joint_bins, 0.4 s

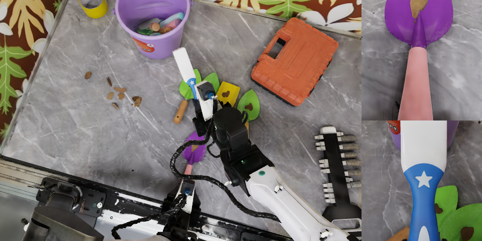R joints 41 96 48 19 0 0, 349 5 125, 66 56 -50, 65 -76 1, 22. L joints -93 113 62 -41 -46 -94, 105 -18 20, 72 -1 -70, -2 -100 -1, 46. Camera 146 3 756, 21 6 -98, 25 -97 0

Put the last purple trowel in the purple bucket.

128 128 128 128 128 128 0 128 128 128 128 128 128 127
